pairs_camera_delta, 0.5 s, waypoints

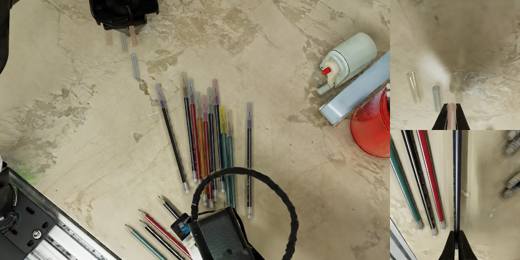R 53 224 688, -1 19 98, 73 -67 14, 6. L -112 -180 788, 1 33 94, 98 -21 7, 9. Camera 756, 0 -23 -97

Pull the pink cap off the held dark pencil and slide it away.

R: position x=-3 y=+0 z=+14 rotation rx=+3.1 ry=-2.3 rz=-6.3 grip=+15 | L: position x=-2 y=-3 z=+8 rotation rx=+0.4 ry=+0.9 rz=+2.2 grip=+15
